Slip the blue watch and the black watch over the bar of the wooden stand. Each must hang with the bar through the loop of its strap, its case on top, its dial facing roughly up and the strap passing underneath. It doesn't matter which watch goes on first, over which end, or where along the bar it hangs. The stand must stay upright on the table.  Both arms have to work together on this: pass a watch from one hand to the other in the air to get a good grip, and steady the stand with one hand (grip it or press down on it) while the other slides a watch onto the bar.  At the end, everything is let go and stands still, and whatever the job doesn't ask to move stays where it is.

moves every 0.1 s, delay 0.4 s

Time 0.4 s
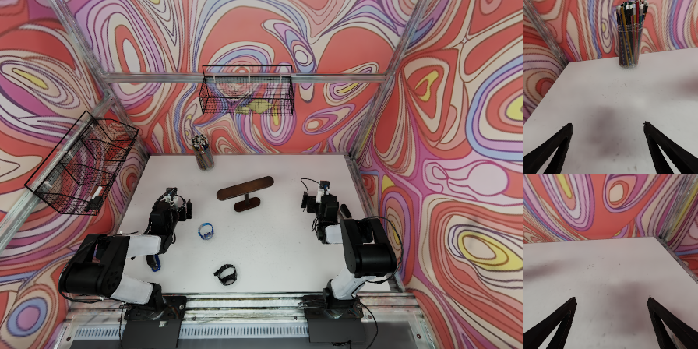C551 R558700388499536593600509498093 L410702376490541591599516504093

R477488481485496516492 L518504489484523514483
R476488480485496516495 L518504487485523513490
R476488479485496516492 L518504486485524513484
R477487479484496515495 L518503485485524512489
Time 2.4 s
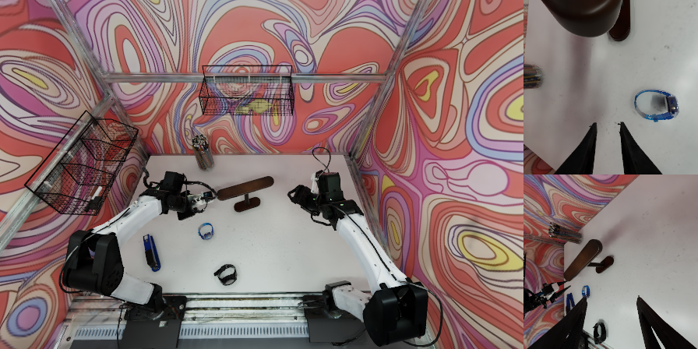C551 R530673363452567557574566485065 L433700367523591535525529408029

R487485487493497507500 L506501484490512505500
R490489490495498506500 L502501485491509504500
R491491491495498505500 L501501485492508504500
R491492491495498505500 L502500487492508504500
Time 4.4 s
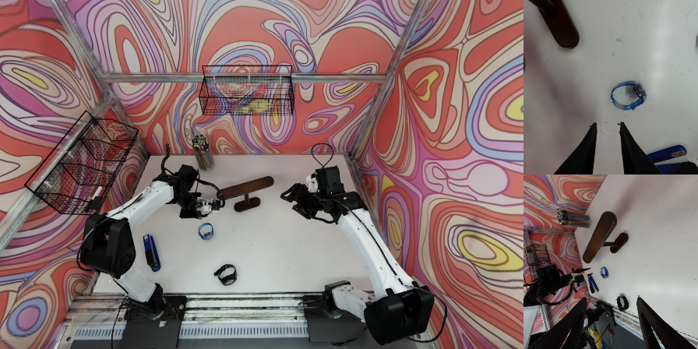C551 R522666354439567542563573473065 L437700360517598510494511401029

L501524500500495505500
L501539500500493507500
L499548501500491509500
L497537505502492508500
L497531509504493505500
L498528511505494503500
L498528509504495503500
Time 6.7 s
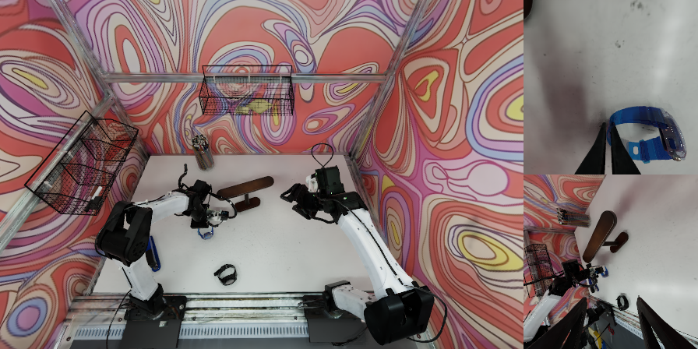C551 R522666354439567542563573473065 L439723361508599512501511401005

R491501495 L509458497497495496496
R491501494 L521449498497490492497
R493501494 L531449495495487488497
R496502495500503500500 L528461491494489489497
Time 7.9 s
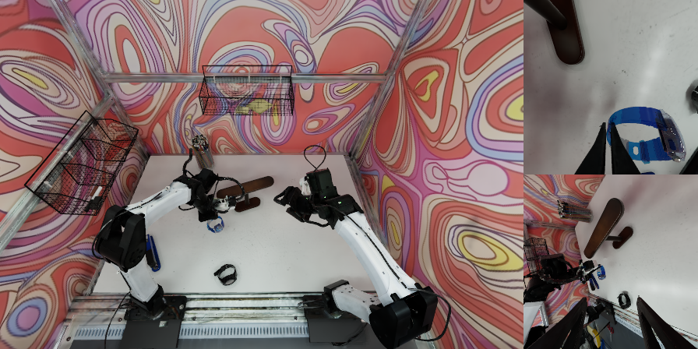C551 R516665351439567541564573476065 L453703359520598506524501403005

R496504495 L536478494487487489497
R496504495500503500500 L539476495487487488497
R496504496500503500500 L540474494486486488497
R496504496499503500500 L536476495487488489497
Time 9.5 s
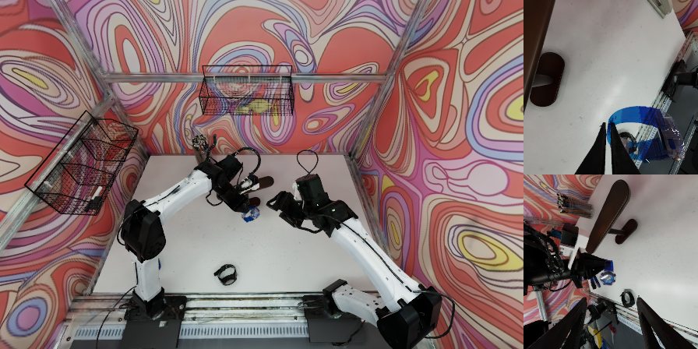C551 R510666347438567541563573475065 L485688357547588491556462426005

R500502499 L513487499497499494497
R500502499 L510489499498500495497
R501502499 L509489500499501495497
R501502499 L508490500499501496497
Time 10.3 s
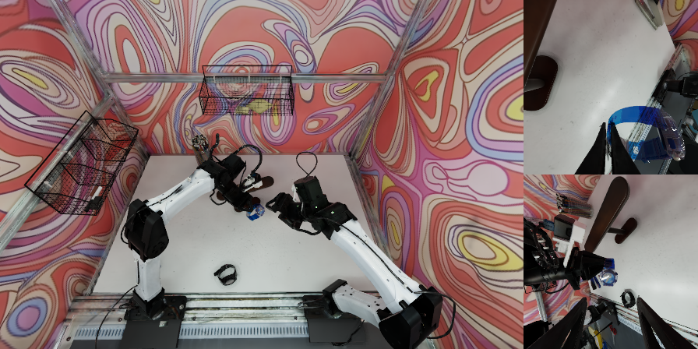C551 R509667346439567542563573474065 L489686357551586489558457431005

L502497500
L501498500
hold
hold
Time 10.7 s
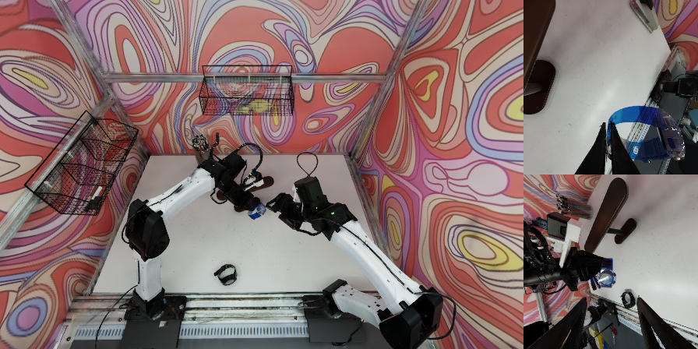C551 R509667346439567543563574474065 L491684357553584488557455431005

hold
R494502503498500498500
R488504507496500496500
R482508512494501495500
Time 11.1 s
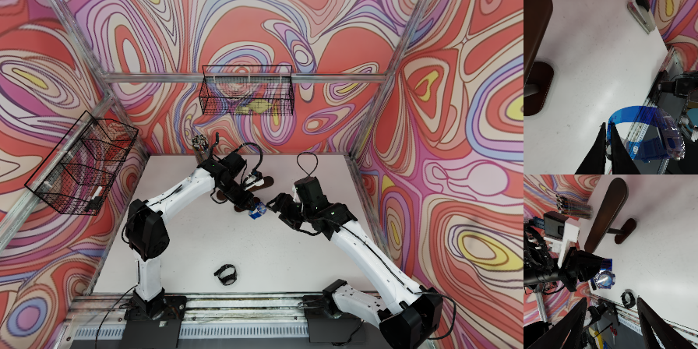C551 R509667346439567542563574474065 L491684357554583488556454431005

R482507515493502494500
R487506513494503495500
R490505510496502497500
R493506507497502497500
R494506506497502498500
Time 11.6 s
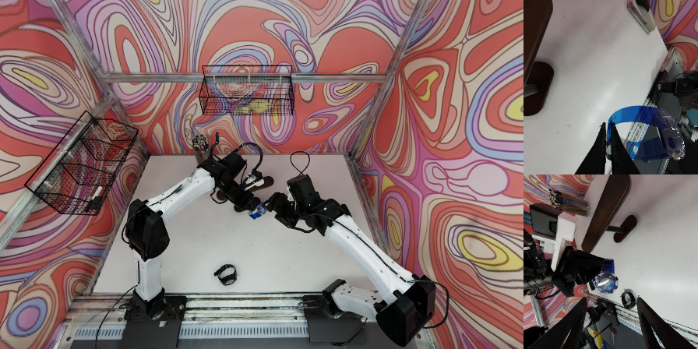C551 R504670348441571538566570472065 L491684357554583488556454431005

R493504508
R494502508
R494500509
R493501509
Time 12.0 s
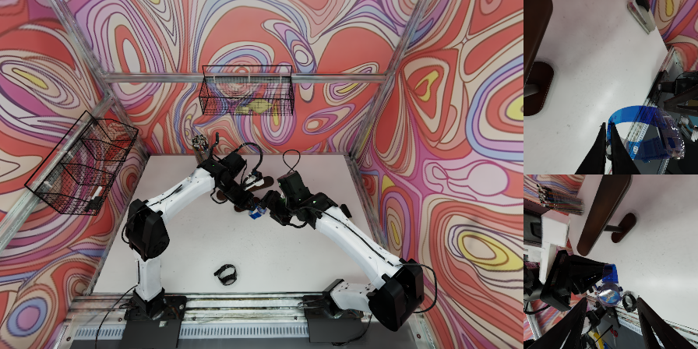C551 R501673350444575536568566468065 L491684357554583488556454431005

R493502509
R494502507
R496501505
R498500504
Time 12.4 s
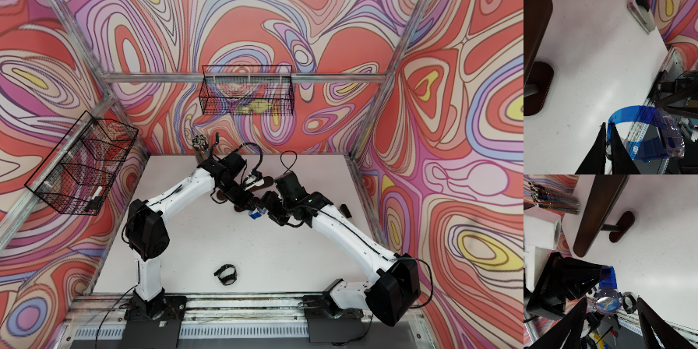C551 R500674351445575536568566467065 L491684357554583488556454431005

R498501504
R499501504
R499501504
R499500503500500499460
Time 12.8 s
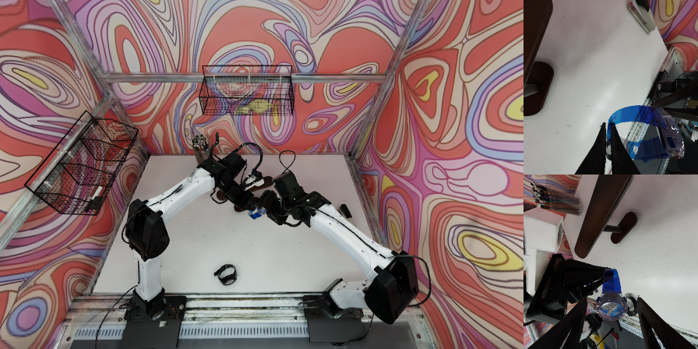C551 R499674352444575536567566467065 L491684357554583488556454431005

R499498503500500500460
R499497502501500500460
R499497501501500500464
R499497501501500500464
R500497501501500500464
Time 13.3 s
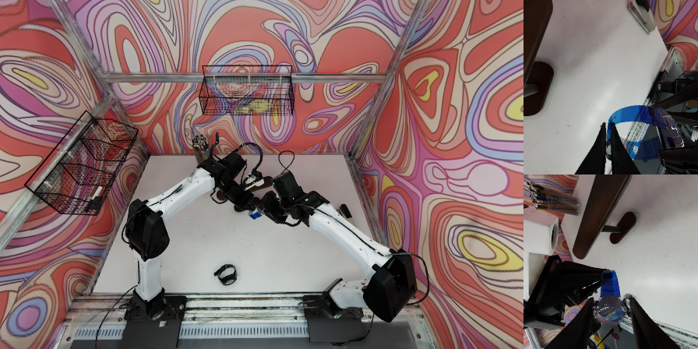C551 R499675352445575536568565467042 L491684357554583488556454431005

R499497501
R499497501
R499497501
R499498501
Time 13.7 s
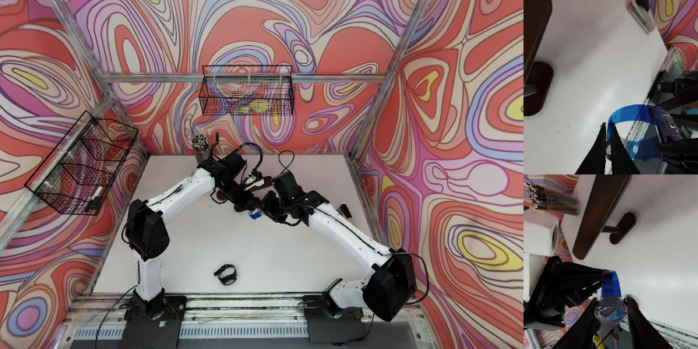C551 R499675352445576536568565466038 L491684357554583488556454431005

R499498501
R499498501
R499498501
R499498501
R499498501
R499498501
R499498500
R499498501
R499498500
R499498500 L499500501500500501521
R499498500 L499500500500500501521
L500500500500500500515
R502504497
R503506496497500499490 L502498499
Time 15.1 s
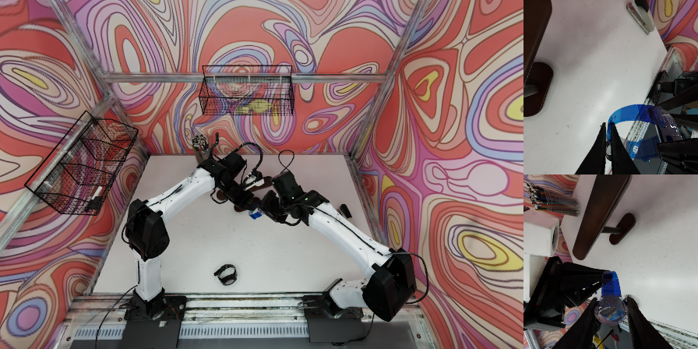C551 R499675353446576536568565466038 L491684357554583488556454431007

R503506496497500499490 L502498499
R503506496497500499490 L497491500
R504506497 L492484501
R505506498498500498490 L486477504502502498500
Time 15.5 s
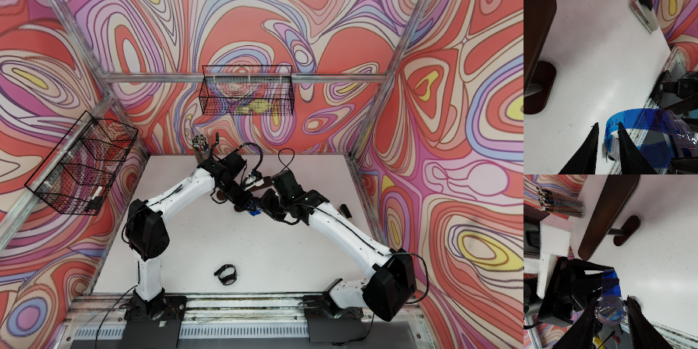C551 R498673354444574538567567468038 L490684358553584489557455431024

R506506500498499497490 L482472507506503497500
R511507506499497493490 L479475511512504495500
R516508514500495489490 L479478512516506494500
R523509524502492484490 L481484514520507493513
R528511530502489481490 L483491518523508493513
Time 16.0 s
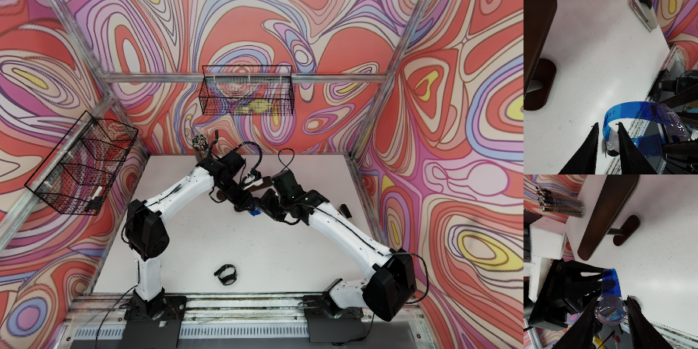C551 R498673353445574538567567468038 L489682357552585488557455431024

R523511521501490484490 L489495517519506495507
R525511520501489482490 L490495521520506495512
R527512521501487480490 L490493524522506494512
R522510518501489484490 L490494520519505495507
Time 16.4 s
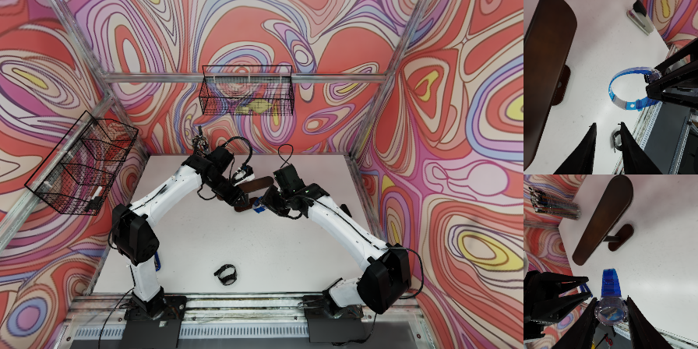C551 R504674360451579537576559473038 L481677359556583497552462423036

R527512522501489482490 L488493522521505495513
R529514522500487480490 L488492524523506495513
R523510519500490484490 L490493520520505496507
R525512523501489483490 L489492522521505495513
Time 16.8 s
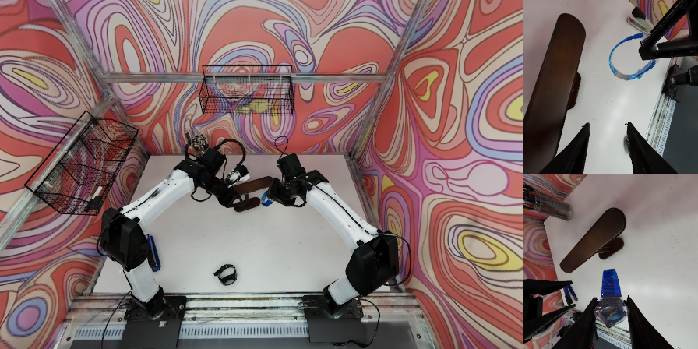C551 R510676369460584535586548482038 L477679363559581506548472417048

R526513524500487481490 L488492523524506495513
R520510521500489484490 L491493519520505496507
R520512526501487484490 L490491521522505495500
R519514527501485484490 L491490523523506494500
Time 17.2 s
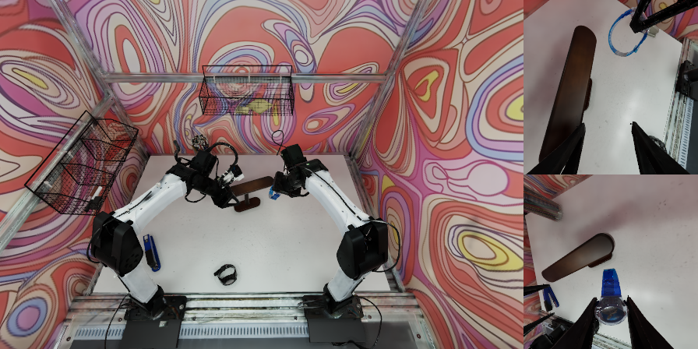C551 R516677375468588534592537491038 L473679366561578514544481412063

R515511524501487487490 L491490519520505495500
R512512525501487487490 L491489520521505495500
R509512522500487488490 L494488518521506495500
R506510524501487489490 L494489516520506495500
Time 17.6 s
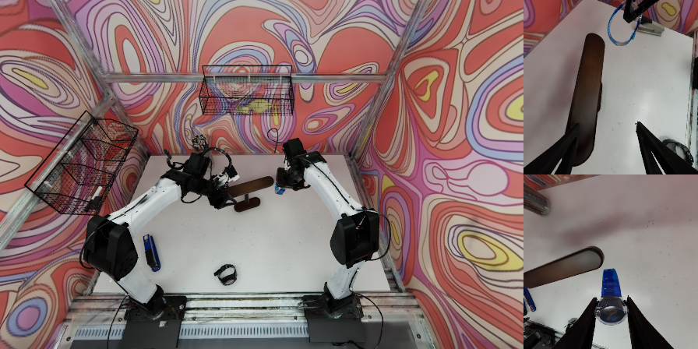C551 R520678383476591534597524503038 L469681370563574524541494409072

R507511516500490491490 L496488515517505496500
R505512511499491492490 L497490514516505496500
R502511509499492492490 L497491513516505496500
R499510511499493493490 L496494511515505496500
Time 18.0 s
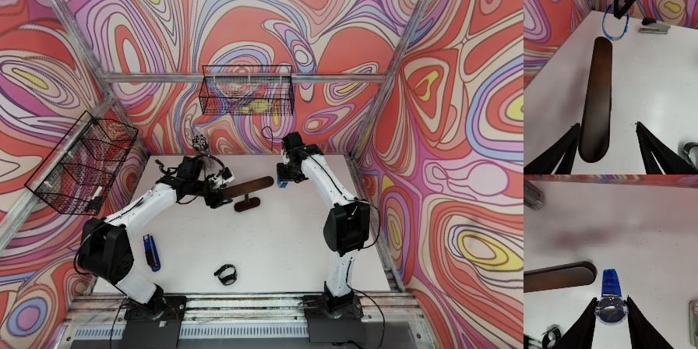C551 R522679394481591536597513519038 L465682374566568533538507408072

R499511509499494493490 L496493511514504496500
R498511504498495495490 L498492510513504496500
R496511500497496495490 L499493509512503497500
R494510498497497496490 L500494508511503497500
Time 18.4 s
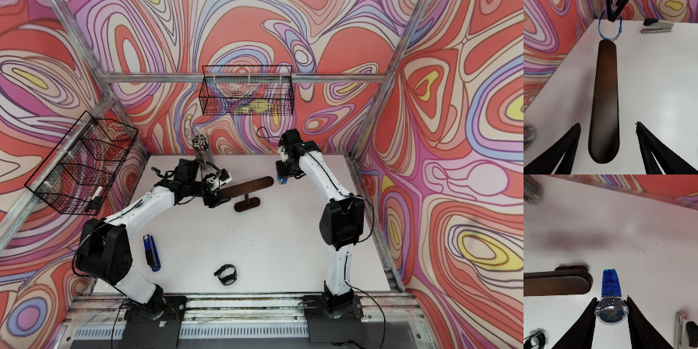C551 R522680398483591537596507527038 L463683376568564537536515408072

R493510498497498497490 L500495507510503497500
R495510498497499497490 L500493507509502497500
R498510499497499497490 L499491507507502498500
R500510499497500498490 L500490506506502498500
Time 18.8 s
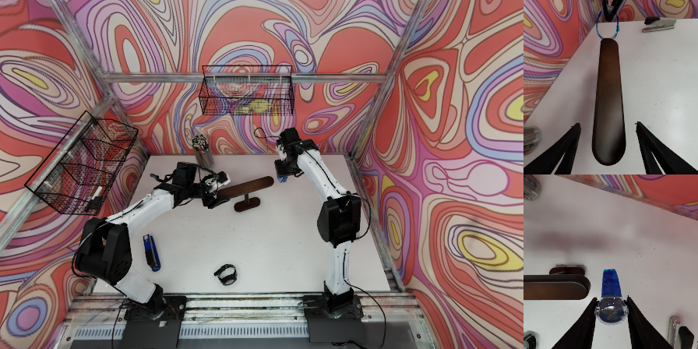C551 R521680399484591537595504530038 L462685377569561539535520408072

R501510499496500498490 L500490506506502498500
R501511499496500498490 L500490506505502498500
R501510499496500498490 L500490505505501498500
R501510499497500498490 L500491505505501498500
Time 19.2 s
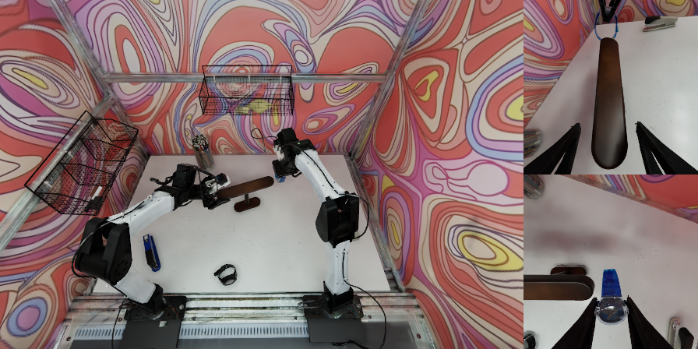C551 R520680399485591538595503532038 L462686377569560540534522409072

R501506498 L501492504504501498500
L500494502
L500497501
L500498500
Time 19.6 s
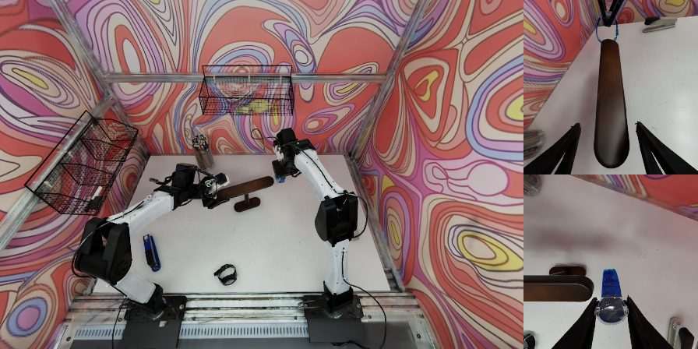C551 R520683399486593535595503532038 L462685378570558541533524409072

hold
hold
hold
hold
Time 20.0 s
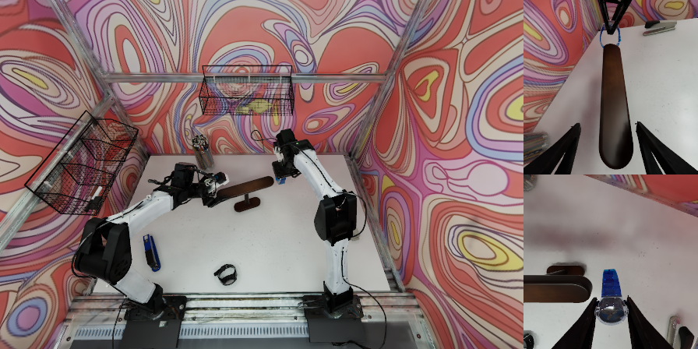C551 R520683399486593535595502532038 L462684379571556542533526409072

hold
R499501500 L501506499499499501494
R499502499499501499490 L502510499499499501494
R499503499 L502514499
R500503499 L501514499
R500503500 L501515500499498501495
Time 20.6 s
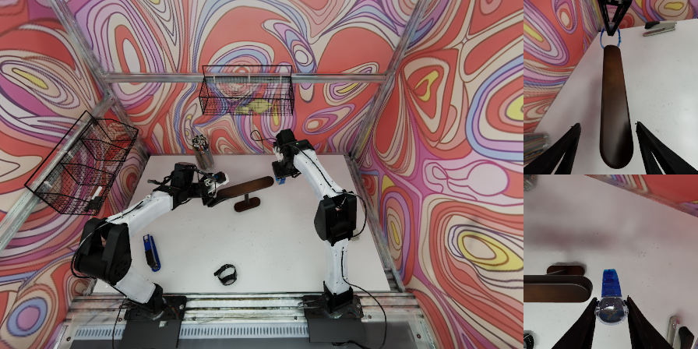C551 R520683399486593535595502532038 L462683379572556542533527409072

R500504500499502499490 L501516501499498501495
R500504500499503499490 L502518500498498501500
R500505500499503499490 L503519500497498501500
R500505500498503499490 L503519501497498501500
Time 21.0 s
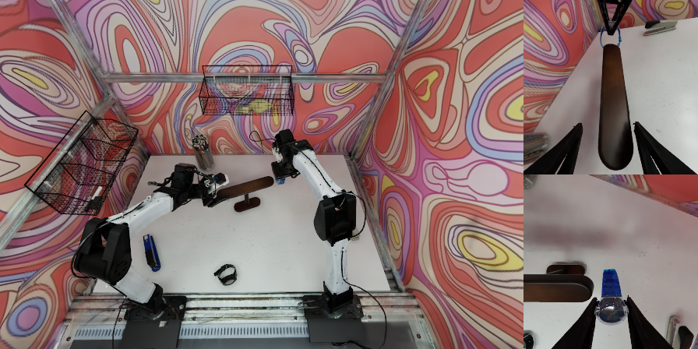C551 R519683399487593534595501532038 L462684379572555543533527410066

R501505501498503500490 L502518501497498501500
R501505501498503500490 L501518500496497502500
R500503502 L501517500495497502500
L501517500495498502500
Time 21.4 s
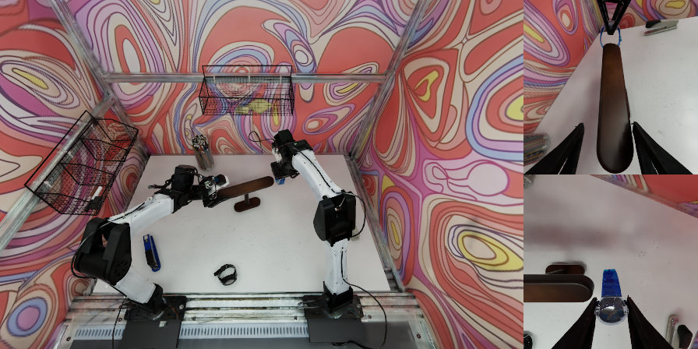C551 R519683398488593535595500532038 L463686379572554544533529410063

R500499501 L501517500495498502480
L501517500495498502480
L500515500496498502489
L499514499496498502500
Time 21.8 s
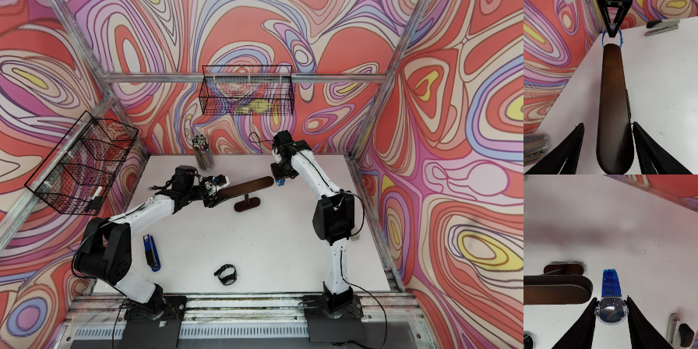C551 R519685398489594533595500531038 L463686379572553545534530411063

L498514498496499502500
L498514497496499503500
L498514496496500503500
L497514496496500503500
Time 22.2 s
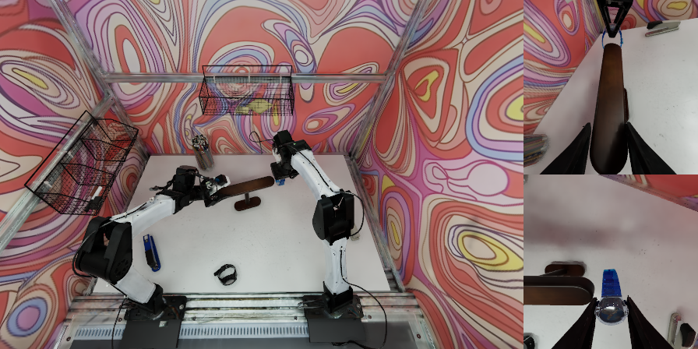C551 R519685398489594533596500529038 L464686379572553545535529411045

L497514496496499503500
L497513496496499503500
L497513496496499503500
L497513495496499503500
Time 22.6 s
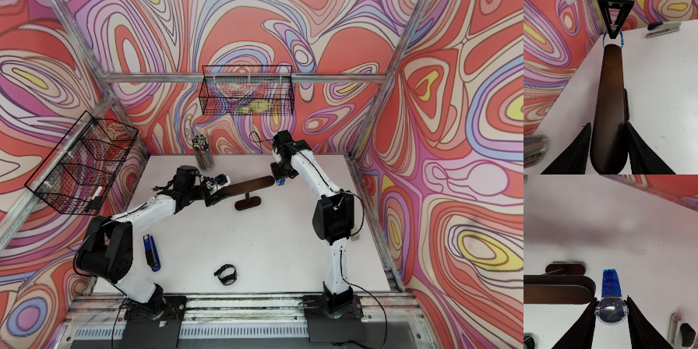C551 R519685398489594533596500529038 L464686380572552545535529411044

L497514495496499503500
L497514495495499503500
L497514495495499503500
L497514495495499503500
L497513496496499503500
L497513496496499503500
L497513496496499503500
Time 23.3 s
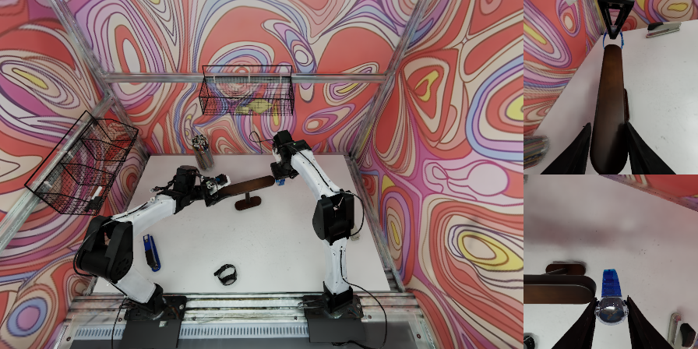C551 R519685398489594533596500529038 L464686380573552545535529411044

R502499501500501500490 L498508496496501503500
R503499501500502500490 L499504497496502503500
R504499501500503501490 L500498498496503503500
R505499502500504501490 L501493498496504503500
R505499501500504501490 L501493497497503502500
R504499501500503501490 L500495496498502501500
R503499501 L500495497499502500529
R503499501 L500494497500502500529
R503499501 L501490499502502499516
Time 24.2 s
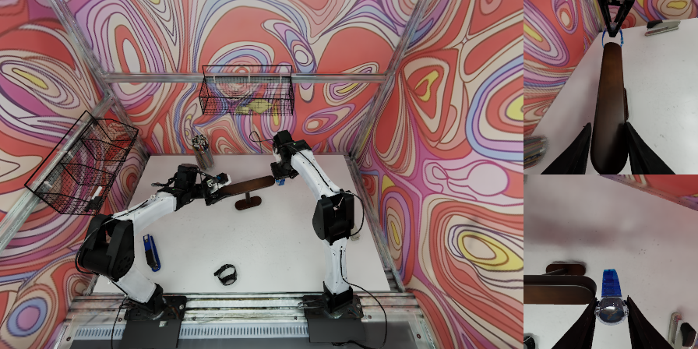C551 R519685398490594533596500529038 L464686380572555543533527410044

R503499501 L503482501505502498500
R503499501 L503480502506502497500
R502499501 L503480502506502497500
R502499500 L503485504506502497500
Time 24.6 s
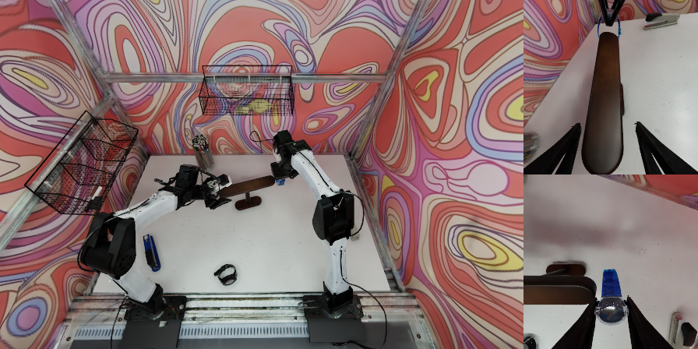C551 R519685398490594533596501528038 L463690379570560540533522408071

L502490505505502497500
L501497505504501498500
L501499505502501498500
L501503504
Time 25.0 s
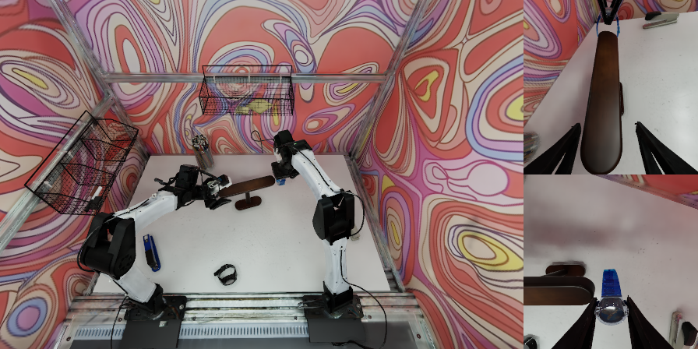C551 R520685399490594533596501526038 L463689379570559540532523408072

L500507504
L500510505
L500514504
L500515503
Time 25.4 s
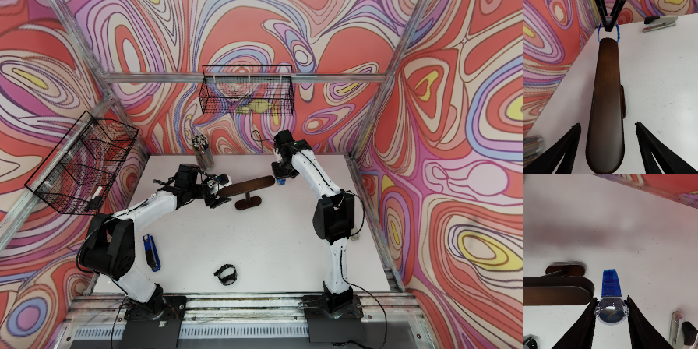C551 R520685399490594533596501526038 L464687379571557541531526409072

L499514502
L499513501
L498513500
L498513500498500500471
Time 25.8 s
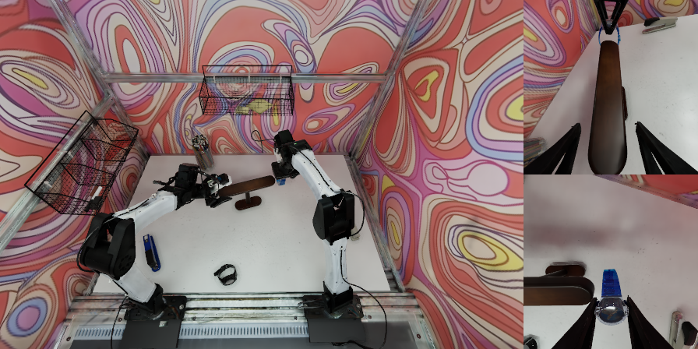C551 R520685399490594533596501526038 L464687380572556541531528409072

L498513500498500500471
L498512500498500500484
L498511500498499500495
L498510499497499501495
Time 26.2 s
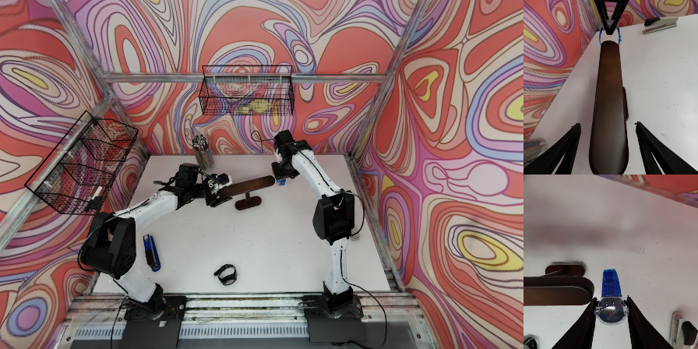C551 R520685399490594533596501526038 L465687381572555541531528409065

L498510499497499502495
L498510499497499502505
L498510498497498502500
L498510498497498502500
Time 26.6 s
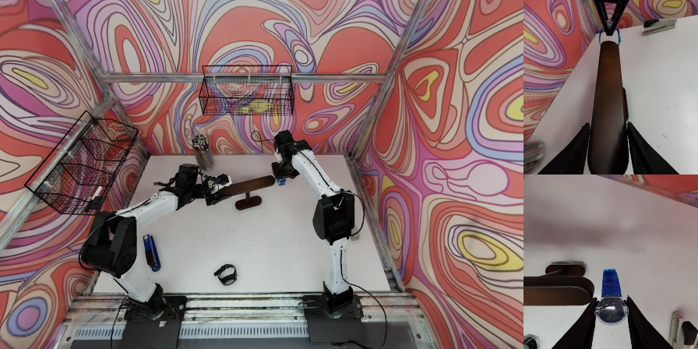C551 R520685399490594533596501526038 L465688381574553541530528409048

L497510498496498503500
L497510498496498503500
L497509498496498502500
L497509498496499502500
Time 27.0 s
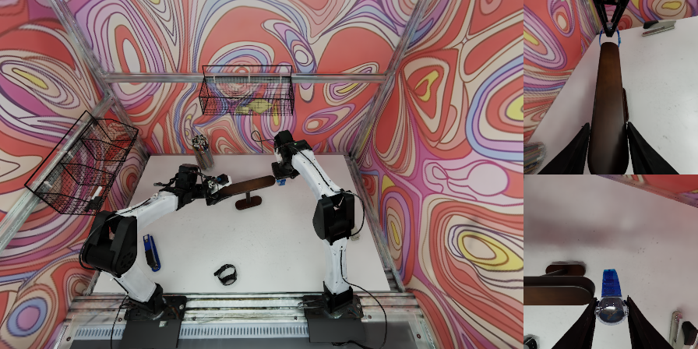C551 R520685399490594533596501526038 L465688381574553541530529409048

L497508498497498502500
L498508498497499502500
L498508498497499502500
L497508499497498502500
L497508498497499502500
L498508498497499502500
L498508498497499502500
L498508498497499502500
L497508498497499502500
L497508498497499502500
R496500499500501500490 L498508498497499502500
R492500498 L498508498497499502500
R485500496501502500490 L498508498497499502500
R480500494 L498508498497499502500
R474501492 L498508498497499502500
R472500492 L498508498497499502500
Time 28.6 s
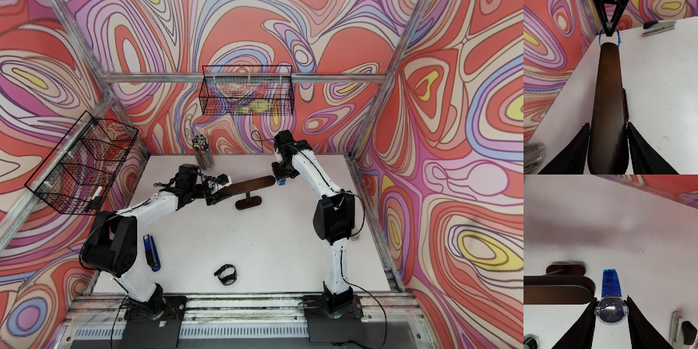C551 R520685399490594533597501526038 L465688381574553541530529409048

R470500492 L497508498497499502500
R467500492 L497508498497499502500
R463500492 L498508498497499502500
R464502492 L498508498497499502500
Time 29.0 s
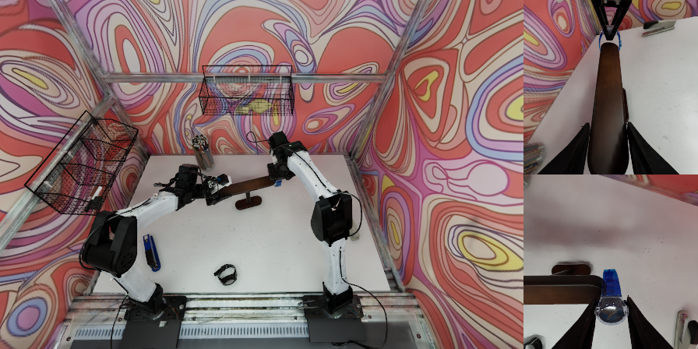C551 R515685396490594534597501526038 L465688381574553541530529409048

R472508494498503498490 L498508498497499502500
R473511494497502499490 L497508498497499502500
R474512494497501499490 L498508498497499502500
R478512495 L498507498497499502500
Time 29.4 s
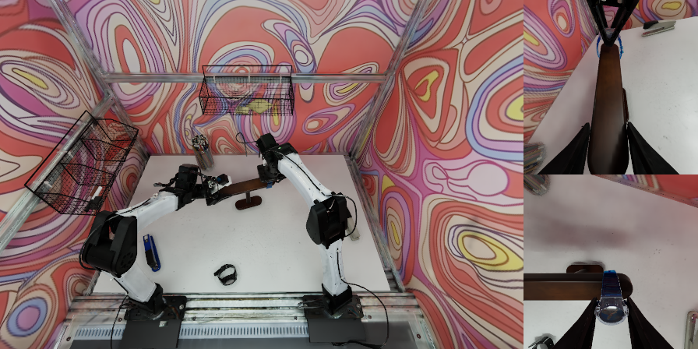C551 R505682393490593536597501526038 L465688381574553541530529409048

R480513496 L498508498497499502500
R483513497 L498508498497499502500
R488513498 L498508498497499502500
R490515499498501498490 L498507498497499502500
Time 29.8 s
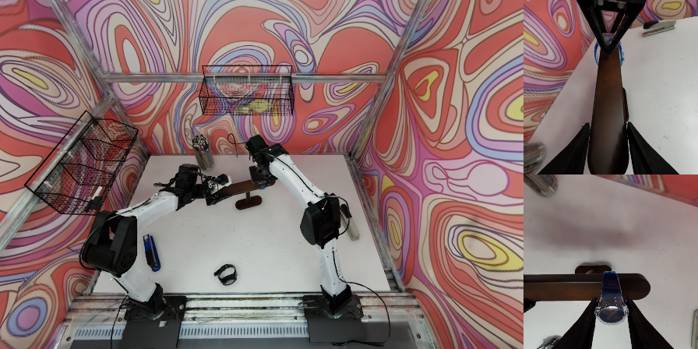C551 R497682391490593536597501525038 L465688381574553541530529409048

R490517500499501498490 L497508498497499502500
R488519500 L497508498497499502500
R487520500500501499490 L498508498497499502500
R489519501 L498508498497499502500
